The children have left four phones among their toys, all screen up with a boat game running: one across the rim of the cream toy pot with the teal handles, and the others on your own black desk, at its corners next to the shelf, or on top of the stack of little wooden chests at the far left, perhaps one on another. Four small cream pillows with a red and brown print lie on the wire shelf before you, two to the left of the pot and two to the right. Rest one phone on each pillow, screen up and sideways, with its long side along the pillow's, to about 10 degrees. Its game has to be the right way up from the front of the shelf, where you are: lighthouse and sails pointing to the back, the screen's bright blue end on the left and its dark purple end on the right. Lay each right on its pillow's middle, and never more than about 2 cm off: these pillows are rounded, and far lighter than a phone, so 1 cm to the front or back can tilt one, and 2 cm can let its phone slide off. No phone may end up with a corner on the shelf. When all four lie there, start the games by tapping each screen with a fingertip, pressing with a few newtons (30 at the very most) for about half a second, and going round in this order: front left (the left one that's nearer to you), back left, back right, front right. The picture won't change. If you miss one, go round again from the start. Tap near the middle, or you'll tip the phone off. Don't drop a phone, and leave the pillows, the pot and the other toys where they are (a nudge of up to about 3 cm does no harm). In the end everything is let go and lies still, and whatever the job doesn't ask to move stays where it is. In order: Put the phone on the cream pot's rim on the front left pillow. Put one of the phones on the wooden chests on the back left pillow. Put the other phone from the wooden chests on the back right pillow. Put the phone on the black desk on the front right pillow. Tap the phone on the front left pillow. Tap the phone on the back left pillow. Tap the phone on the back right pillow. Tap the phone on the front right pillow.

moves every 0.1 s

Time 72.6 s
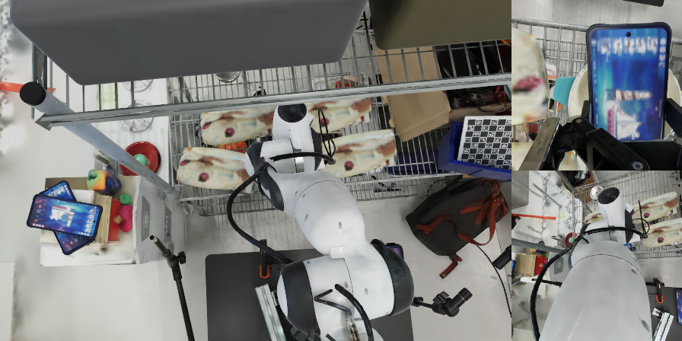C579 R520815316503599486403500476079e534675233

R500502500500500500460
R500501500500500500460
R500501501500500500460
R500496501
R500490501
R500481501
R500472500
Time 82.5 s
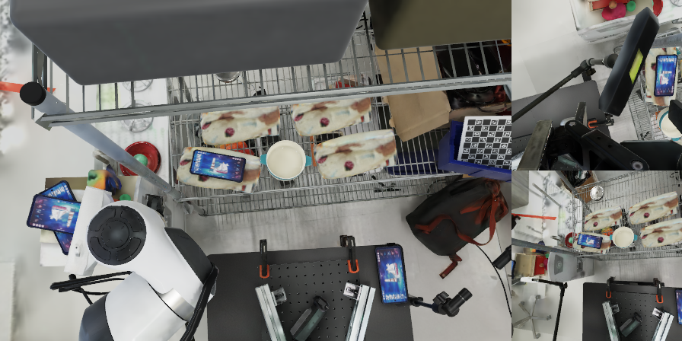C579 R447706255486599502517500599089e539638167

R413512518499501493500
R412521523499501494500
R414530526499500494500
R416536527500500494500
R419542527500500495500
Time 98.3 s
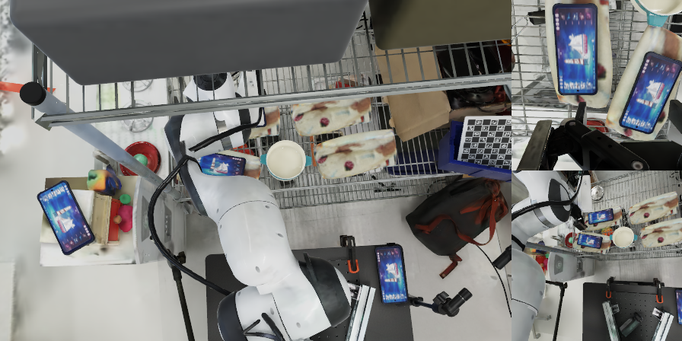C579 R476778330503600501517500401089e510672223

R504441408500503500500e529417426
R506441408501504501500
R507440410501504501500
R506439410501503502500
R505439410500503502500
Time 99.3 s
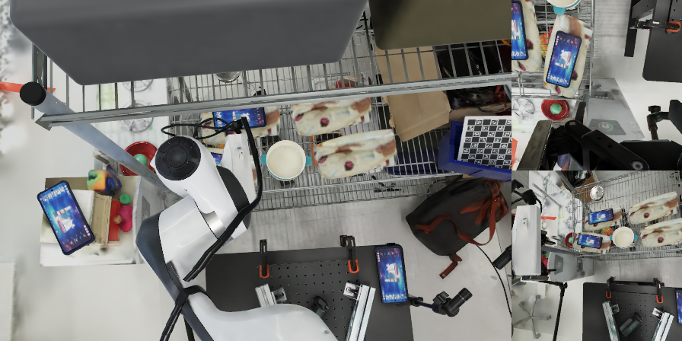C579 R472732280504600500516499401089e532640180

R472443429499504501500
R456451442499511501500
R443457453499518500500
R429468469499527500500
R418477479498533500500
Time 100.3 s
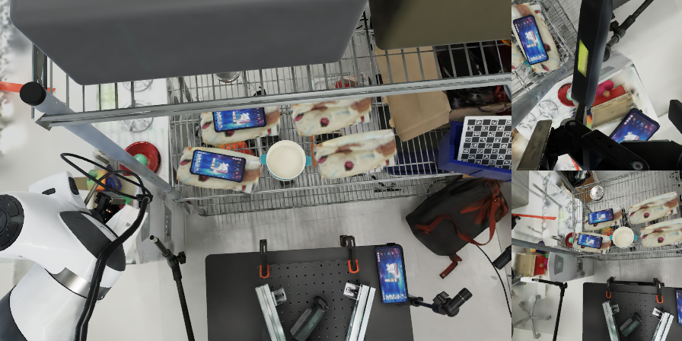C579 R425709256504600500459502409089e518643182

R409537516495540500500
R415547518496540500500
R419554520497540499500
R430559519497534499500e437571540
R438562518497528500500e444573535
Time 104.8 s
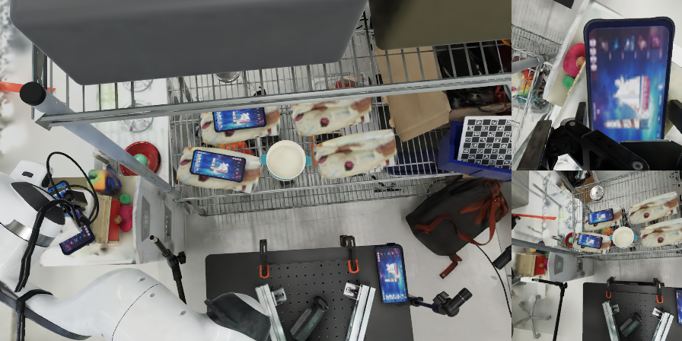C579 R384749267504600494413500451089e482680205

R502497498
R502497499
R501498499
hold
hold
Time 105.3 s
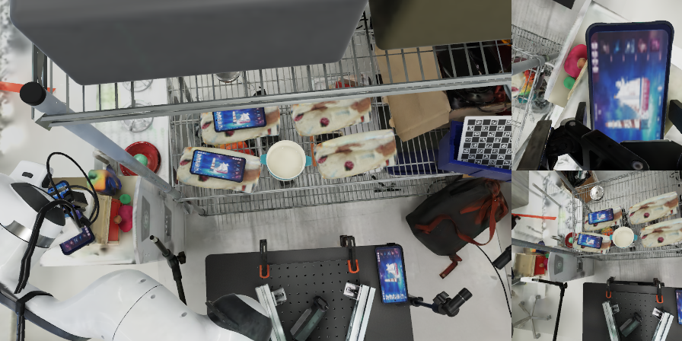C579 R385748267504600494413500451089e483678204

hold
hold
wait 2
R499501501500499500460
R499501501500499500460
R499501501500499500460
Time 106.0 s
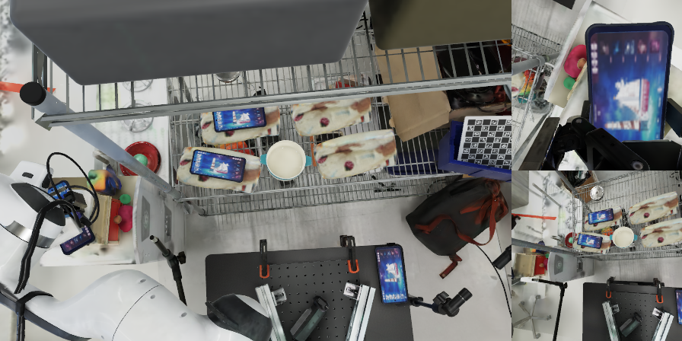C579 R385748267504600494413500451079e483678204

R499501501500500500460
R499501501500500500460
R499501501500500500460
R499495501
R499490501
R499481501
R499472500
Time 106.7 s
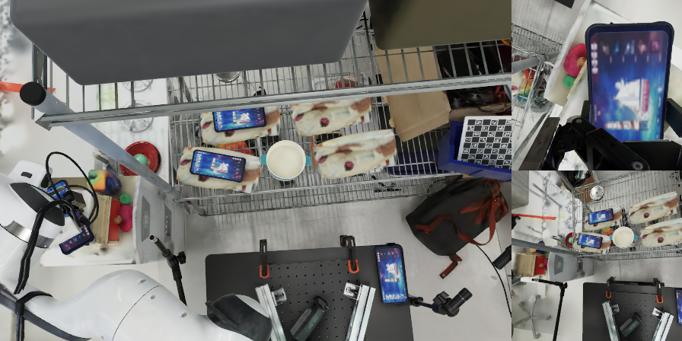C579 R384747267504600494413500450079e483678204

R500471500
R500474499
R500483500
R500490500
R500495500e498504501
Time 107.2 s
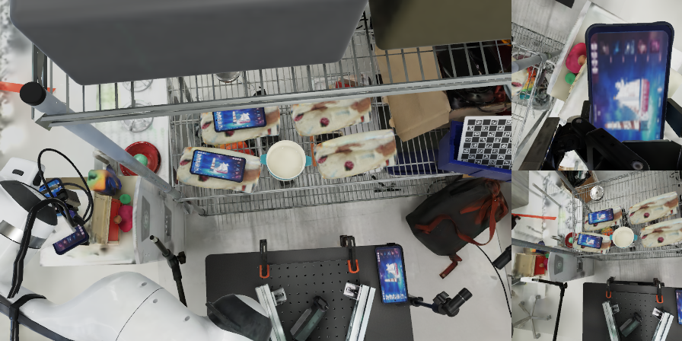C579 R384740267503600494413500450079e482678204

R501497500e498503501
R501497500
R500496500
R500496500
R500497500e501498500
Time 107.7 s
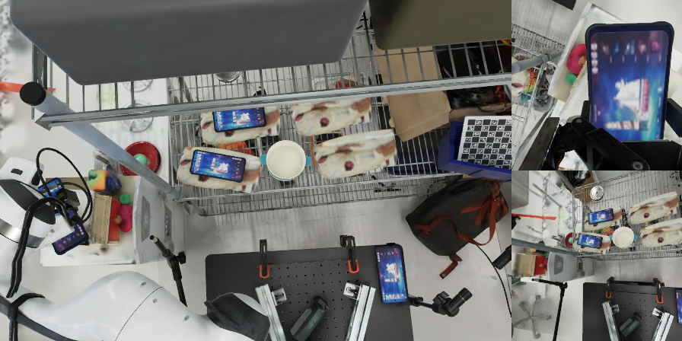C579 R384740267504600494413501450079e482680204

hold
hold
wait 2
R501496499
R502492499
R514475495
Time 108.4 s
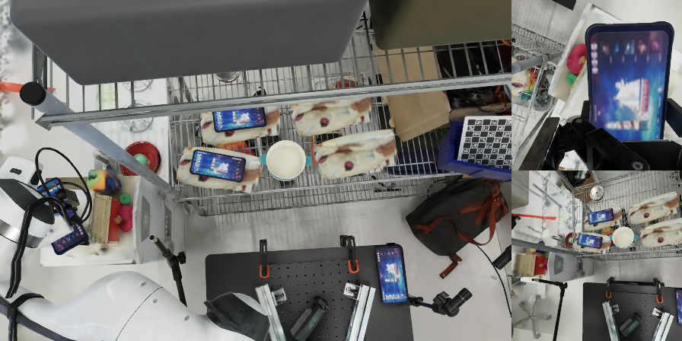C579 R384739267504600494413501450079e482680205

R525460491
R544447486501500500490
R561439480
R578440476501498499490
R588445473501497499490
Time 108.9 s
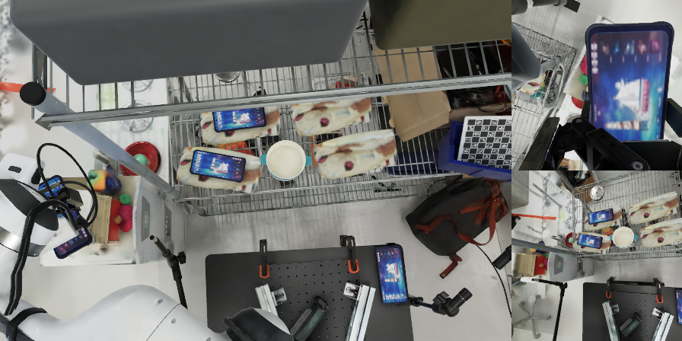C579 R396719264503600495413500450079e493664199

R596455472502493499490
R599465472503490499490
R603477475503486500490
R604487479504483500490
R606499486505481500490
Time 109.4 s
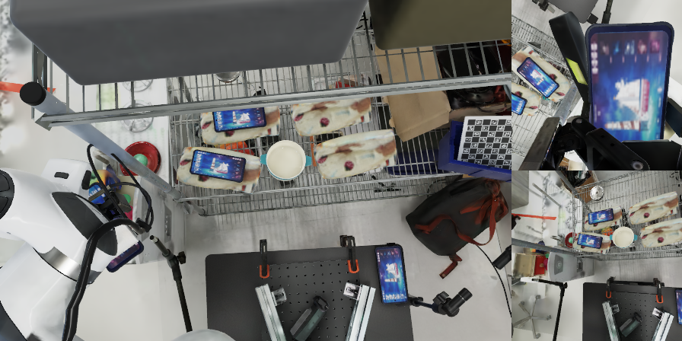C579 R424704259504600495420500440079e514645186

R606508492505479501490
R603520499505478501490
R601529505505478501490
R594539513506478501490
R587546519506478501490
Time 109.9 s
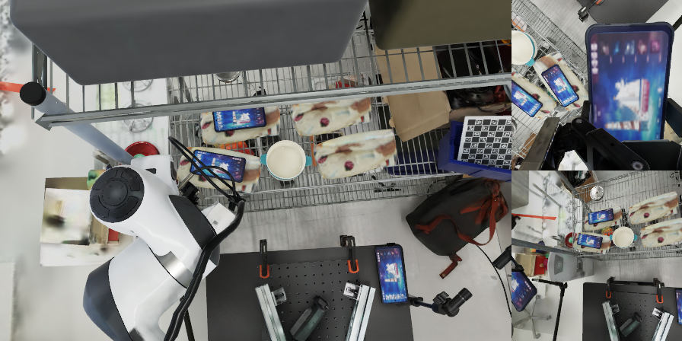C579 R460708262505600496437500422079e536638173

R578553527505478501490
R570557532505479501490
R561560539505480500490
R555561544505481500490
R549562549504482499490
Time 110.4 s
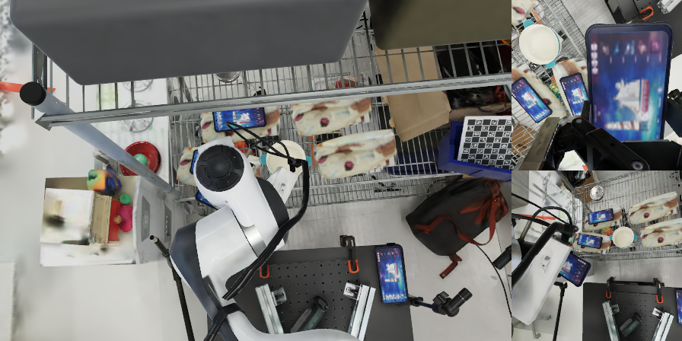C579 R487727275503600499457500410079e542638172

R545563553504482499490
R541564557503483499490
R538565559502483499490
R535564560502484500490
R533562564502484500490
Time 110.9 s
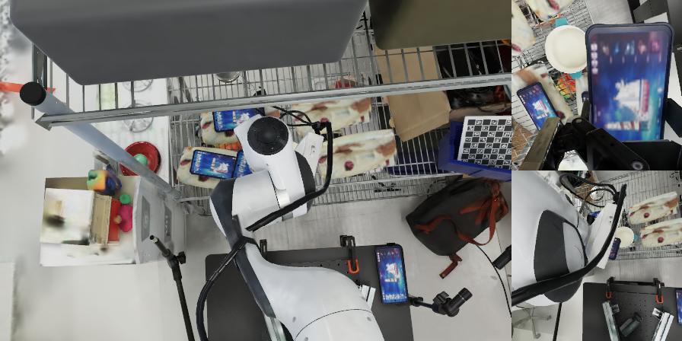C579 R506752296504600500478501403079e533642188

R534559567501484500490
R535558569501484500490
R537557571501484500490e486541569
R539557572501485500490e494546570
R541555571501485501490
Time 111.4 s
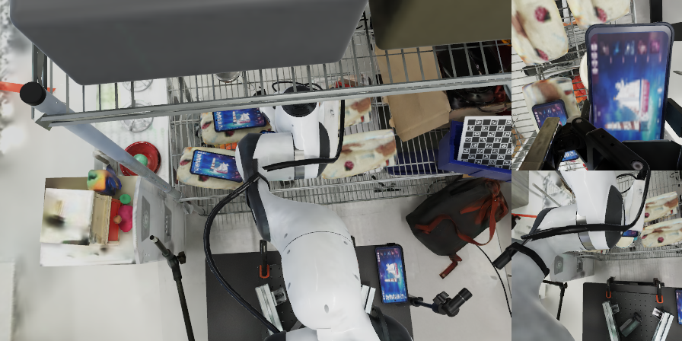C579 R522773318505600500496500400079e526655211

R542553571501485501490
R544550570501485502490
R544549570501485502490
R545548567500487502490
R546547564500489502490
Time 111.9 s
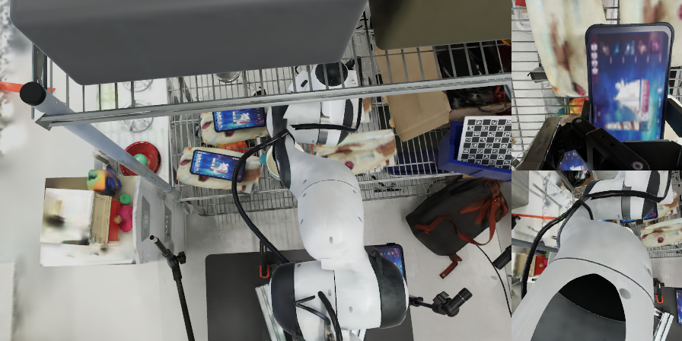C579 R542791341505600500513499401079e531675232

R543547559500491502490
R540547555500493502490
R531546546500495503490
R525544540501497503490
R515540531501498503490
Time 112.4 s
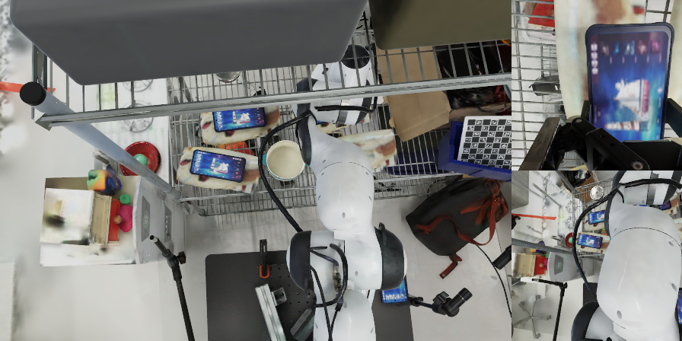C579 R557807355505600499520498402079e540701244

R509536524
R503528518
R500520513
R499510510
R499503507502501502490
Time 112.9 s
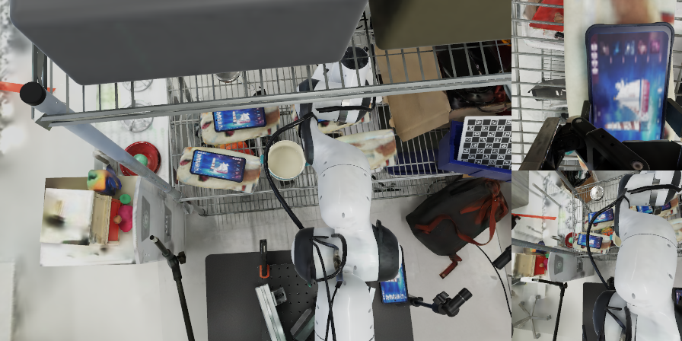C579 R559817359505600499521498402079e543716246

R499499505501501503490
R499498504501501503490
R500499503501501503490
R500500502501501502490
hold
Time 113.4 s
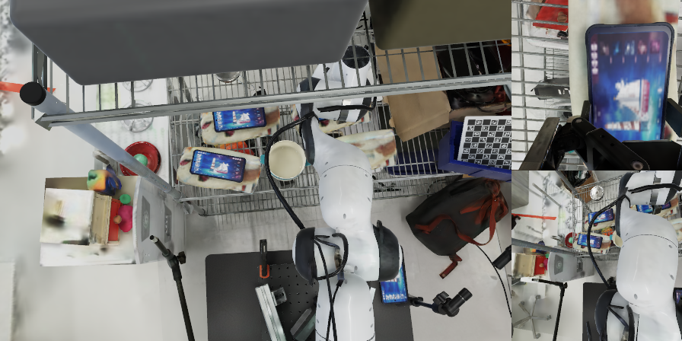C579 R559817360504600500521499402079e544717246

hold
hold
hold
hold
hold
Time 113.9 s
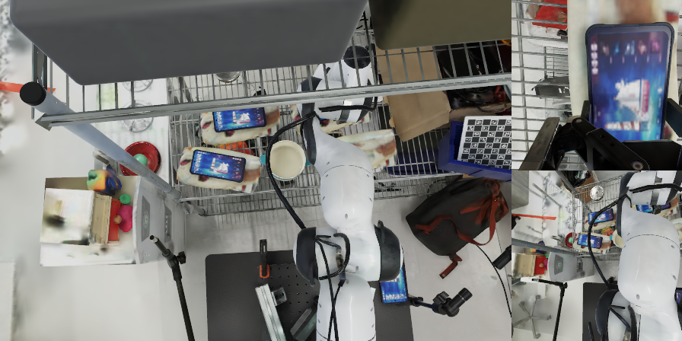C579 R559817360503600500521499402079e544717246

hold
hold
R501500501500500500514
R501500501500500500510
R501500501500500500510
hold
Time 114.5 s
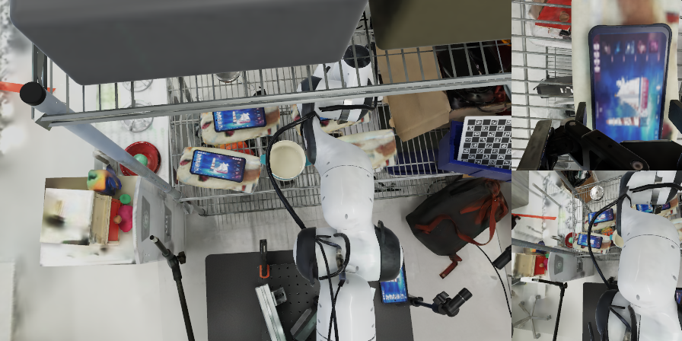C579 R559816361503600500521500402089e544717246

R501496497
R501489496
R502469490499504500500
R504450484499507500500
R506433471499520501500
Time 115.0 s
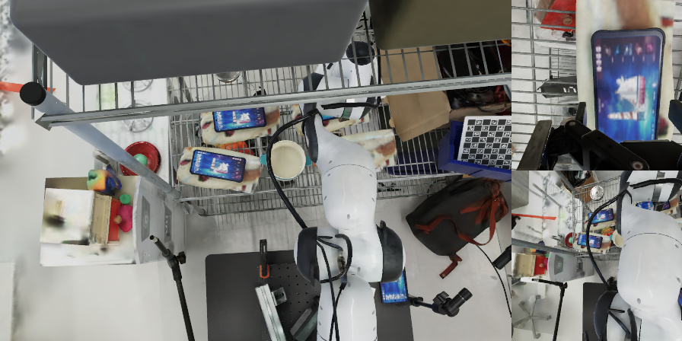C579 R560812362503600501520501402089e544714246

R507424459498533501500
R506428446497545501500
R505436438497552501500
R503448431497556501500
R503456428497558501500
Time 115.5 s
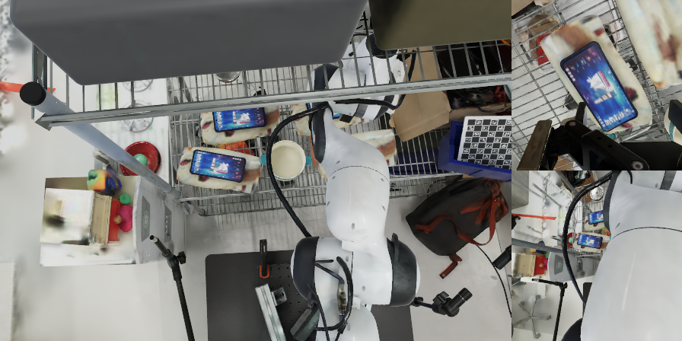C579 R563786353502600500471501404089e540687239

R503462425497558501500
R503464423498558501500e489426446
R503467420499558500500e492429442
R503469417499558500500
R504472413498558499500
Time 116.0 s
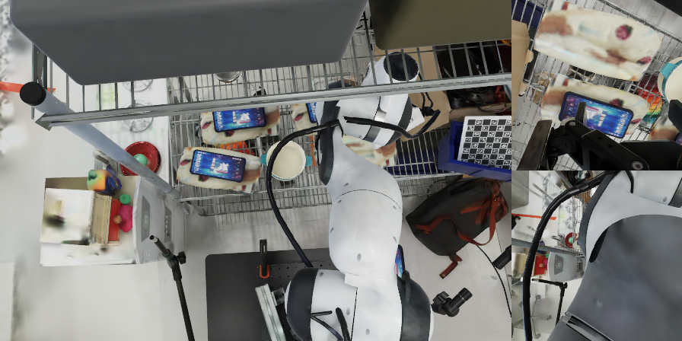C579 R566772330500600496411498454089e536664224

R504475412498557498500
R505480411498556498500
R505485412498555498500
R505492413498555498500
R506496415499554497500
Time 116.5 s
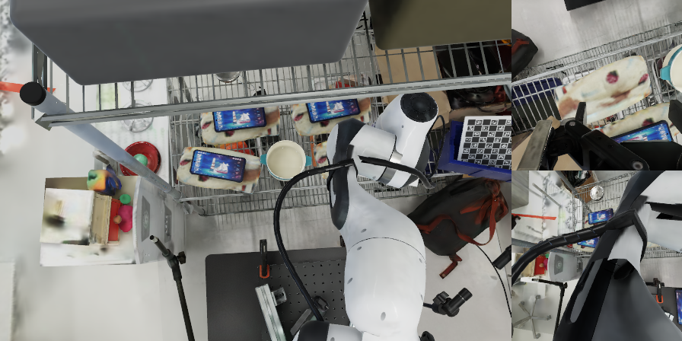C579 R571765305500600493403502524089e537649205

R506503418499554497500
R505508421499553497500
R506515424500554498500
R507519427500554498500
R508525431500554497500
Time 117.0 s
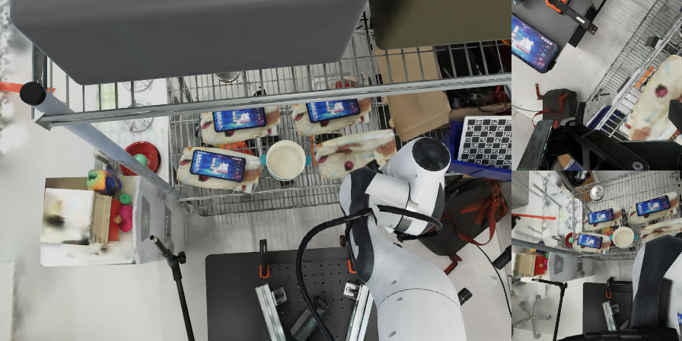C579 R578769281500600490441508580089e544642190

R508529434500554497500
R509534439500555496500
R511537441500555496500
R513540445500555495500
R514542447500556494500
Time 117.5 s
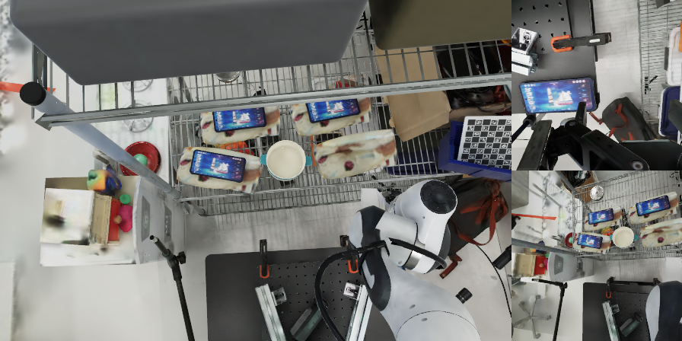C579 R584780264499599489500511599089e549641184

R514543450499556494500
R515545453498556493500
R514545457498557493500
R514544460498557492500
R515544461497557491500
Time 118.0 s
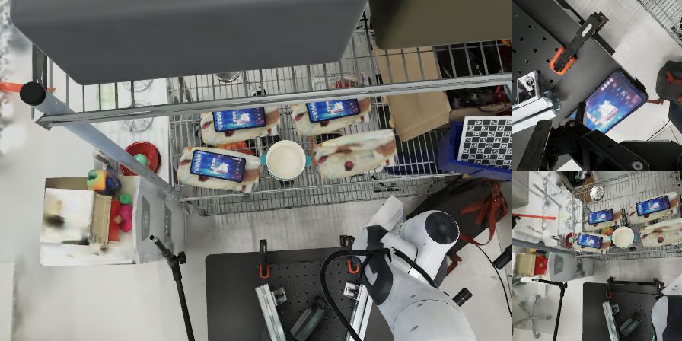C579 R590794249499599489566509574089e548642190

R517544461497557491500e492517542
R518545460497554491500e495521545
R517546460497550492500
R513541465498536494500
R510537471498523495500
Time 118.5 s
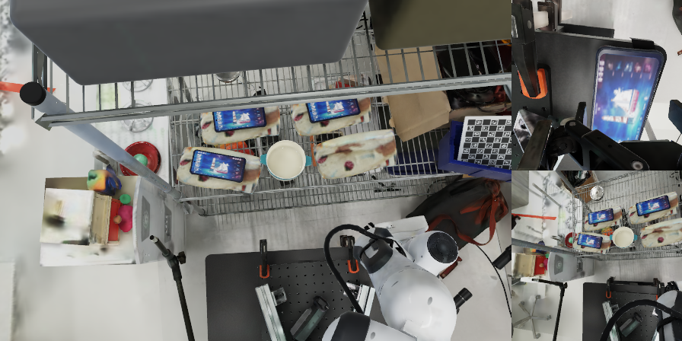C579 R597811236500599487599502517089e546650207

R504526481499512497500
R501517488499507498500
R499509495500504499500
R498503498
R498501498
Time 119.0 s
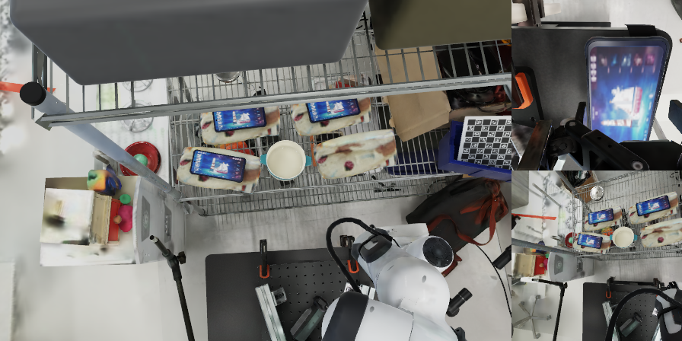C579 R599816233501599485600500510089e548654213

R498500497
R497500496
R497500496
R497500496
R497500496
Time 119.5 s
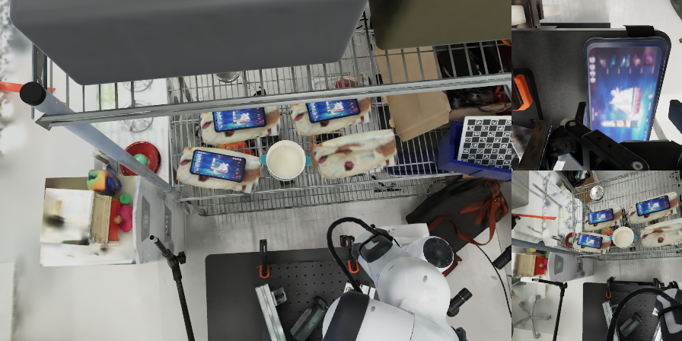C579 R599817233501599486600500509089e548654213

R497500496
R497499497
R498499499
R498498500
R499498501
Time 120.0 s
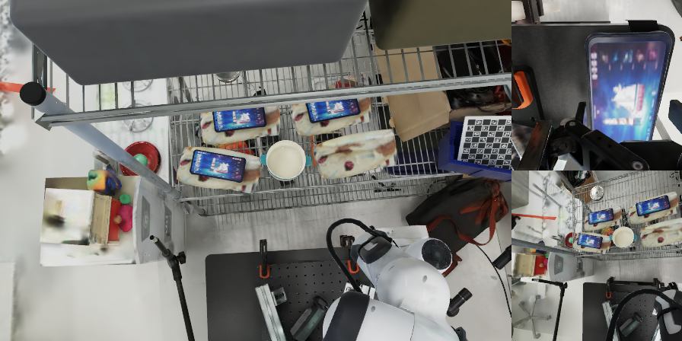C579 R598817232502599486600500508089e548654213

R499498501
R499498501
R499498501
hold
hold
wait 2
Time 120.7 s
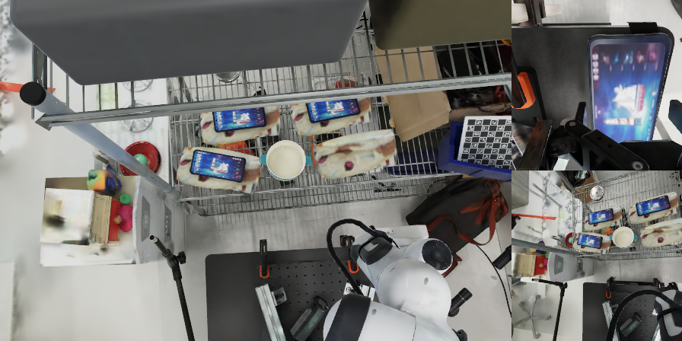C579 R598816232501599486600500508089e548654212

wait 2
R502504501
R504509502
R504512502
R505515502
R506516501
R506516501
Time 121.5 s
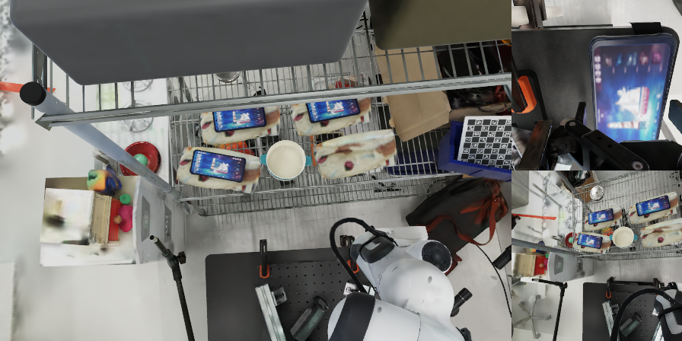C579 R597818232500599487600501506089e550654213

R505513500
R503509499
R503507500
R504506500
R504506500
R504506500
R504506500
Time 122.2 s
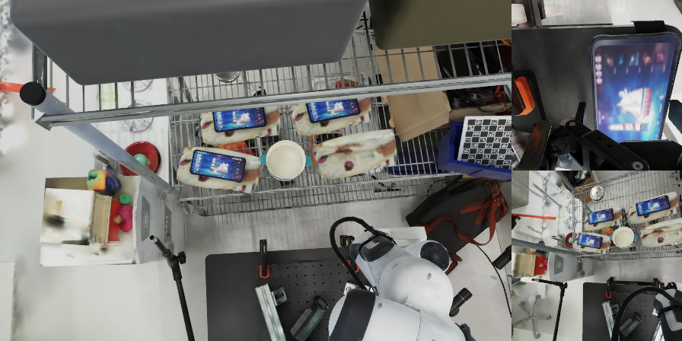C579 R597819232500599487600500506089e550655214

R504506500
R504506501
R503505501
R502504502
R502502501
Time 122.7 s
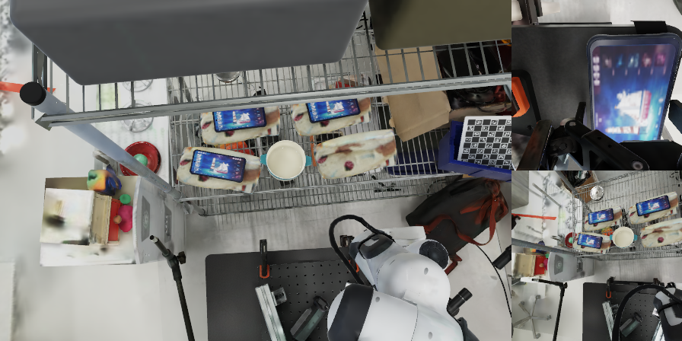C579 R598821232501599486600500508089e550657216

hold
hold
hold
hold
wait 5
R499498500500500501460
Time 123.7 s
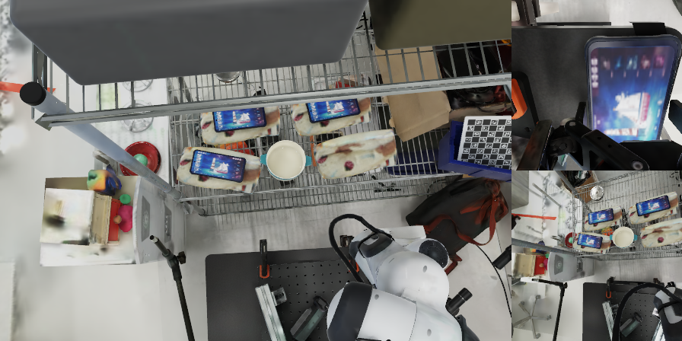C579 R598821232501599486600500508087e550657216

R499499500500500501460
R499499500500500501460
R499499500500500501460
R499499500500500501460
R499499500500500501460
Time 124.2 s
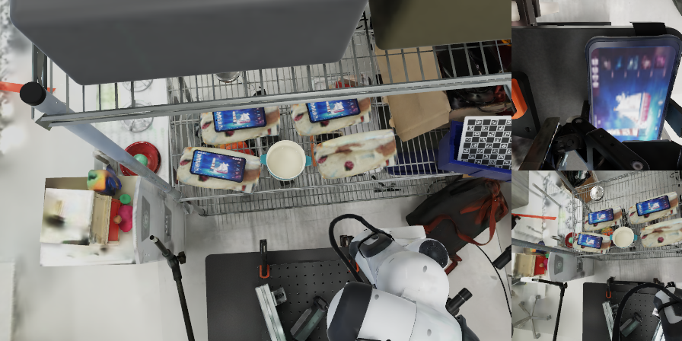C579 R598821232501599486600500508080e550657216

R499493500
R499488500
R498479508
R496472516
R494472523
R493476528
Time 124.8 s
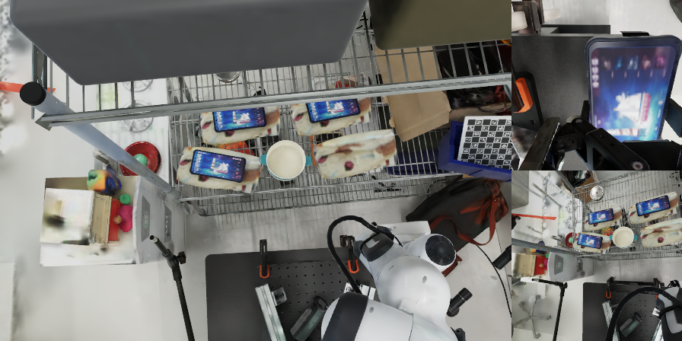C579 R599816235501599486600500509080e547654213

R494485520
R497492511
R499496503
R500498500
R500498500
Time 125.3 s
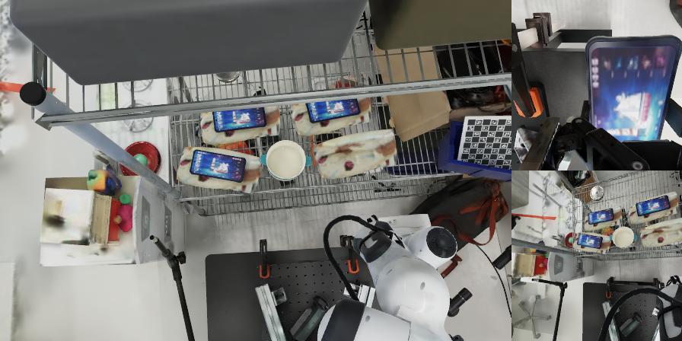C579 R598812240500599487600501509080e546652211

R499498502
R499499502
hold
hold
hold
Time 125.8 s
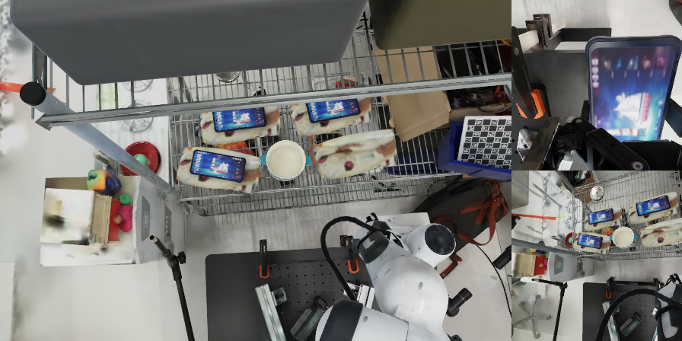C579 R598812240501599486600501508080e545652210

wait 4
R501499501
R501497502
R502487511501490502490
R503478520501480503490
R501473528502466507490
R498471531503455509490
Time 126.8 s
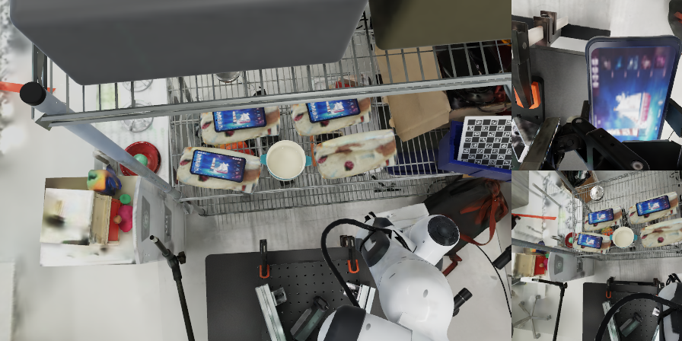C579 R599807245501599485596503529079e546651208

R496474529503448511490
R496477527503444512490
R494481526503443512490
R492483527504442511490
R490484529504442511490
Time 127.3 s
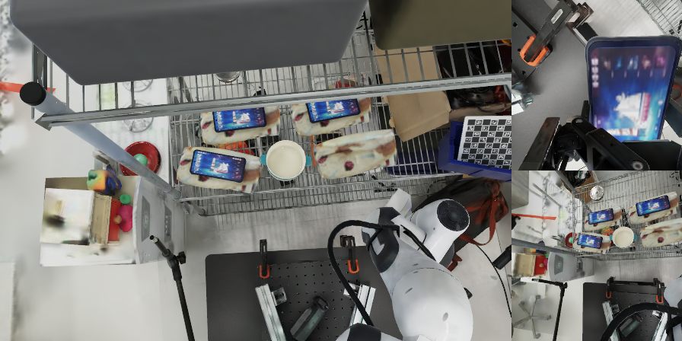C579 R598799256498599488555511583079e549648202

R488485530504442510490
R487486532504442510490
R487488533504442510490
R486490534505442510490
R486492535505442509490
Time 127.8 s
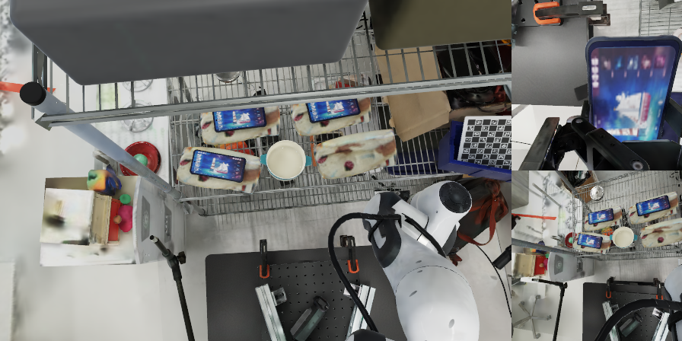C579 R594793267495599490485509598079e550647201

R485494537505442509490
R484496539505442509490
R484500541506442509490
R485504543506442509490
R485509545506443509490
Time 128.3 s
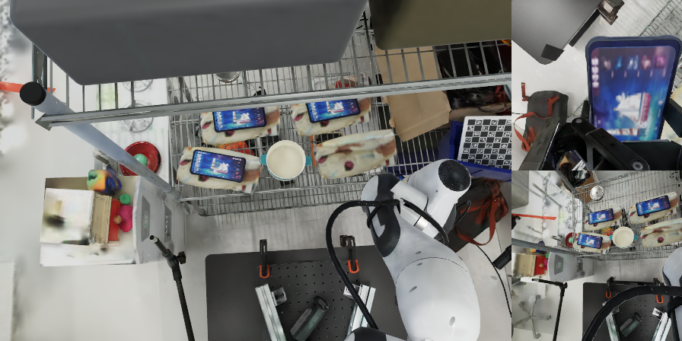C579 R590788280493599492422500563079e551649203

R485512547506443509490
R485515550506443510490
R484517551507443510490
R485519551507443510490
R484521551508443510490
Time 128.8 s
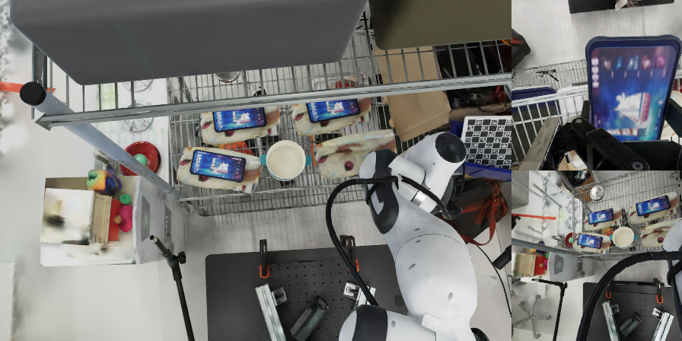C579 R587789295491599493401491495079e554654211

R484523549508443510490
R485525548509443510490
R486527546509443509490
R487528544509442509490
R487529540509442508490
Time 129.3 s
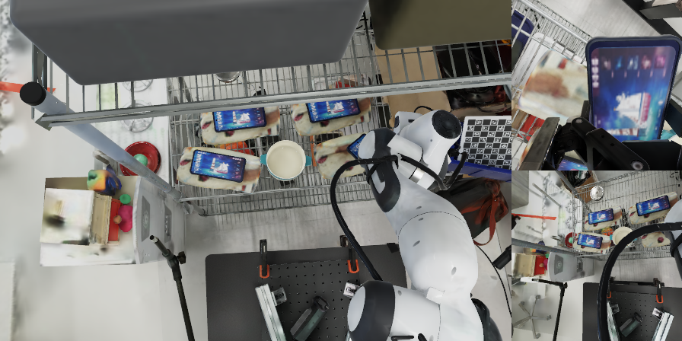C579 R584793310487599495430487430079e560662219

R487530538510442508490
R487533535510443508490
R487536533511443508490
R487540530510448507490
R486544527509452507490
